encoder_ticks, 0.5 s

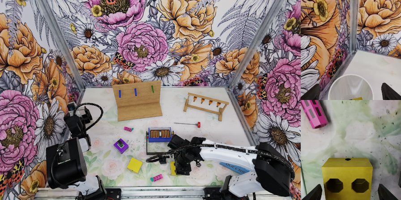R joints 56 84 47 -45 -7 -34, 129 -79 46, -1 19 -98, 100 0 -1, 73. L joints 23 89 29 52 0 0, 393 465 172, 91 38 -14, 39 -92 0, 81. Camera -134 67 880, 65 -1 -76, -1 -100 0
2680,3006,2581,1541,1966,1665,73,2304,3057,2373,2639,2046,2049,81

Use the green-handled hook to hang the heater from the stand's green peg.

2640,2961,2670,1376,1958,1731,73,2304,3057,2373,2639,2046,2049,80
